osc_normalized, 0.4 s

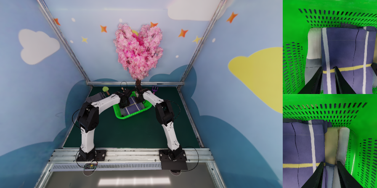R 465 -39 68, 30 22 -93, 44 -90 -7, 31. L 404 95 77, 30 6 -95, 43 -90 8, 31. Camera -56 -57 805, 65 -1 -76, -1 -100 1

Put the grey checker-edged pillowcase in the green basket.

[0.002, 0.000, 0.010, 0.000, 0.000, 0.000, 0.32, 0.000, 0.000, 0.000, 0.000, 0.000, 0.000, 0.32]
